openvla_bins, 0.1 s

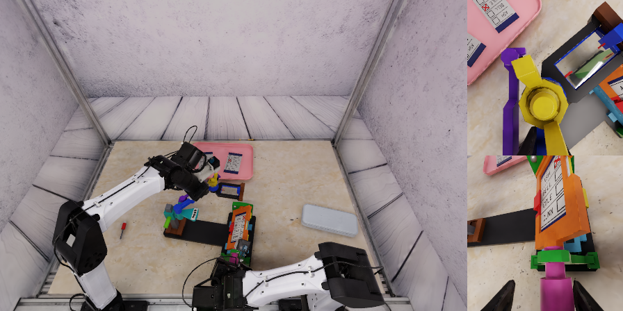R -11 335 763, -7 -11 99, 94 33 10, 55. L -104 123 866, 35 37 86, 65 56 -51, 12. Camera 892, 0 -66 -75

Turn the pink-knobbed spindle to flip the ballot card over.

127 128 128 127 135 121 159 128 128 128 128 128 128 27
